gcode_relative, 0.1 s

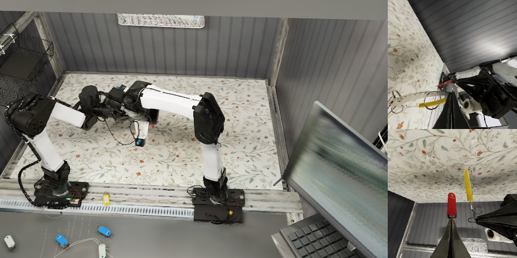R 207 -32 219, 60 -9 -80, 13 99 -2, 1. L 242 29 205, -6 -100 -2, -38 1 93, 2. Camera -612 -248 1045, 68 4 -73, 6 -100 0

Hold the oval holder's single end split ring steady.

T1 G91 G1 X0.0 Y0.0 Z0.0 A0.0 B0.0 C0.0 S0.0
T2 G91 G1 X-2.1 Y-0.7 Z-0.1 A0.0 B1.0 C-0.4 S0.0
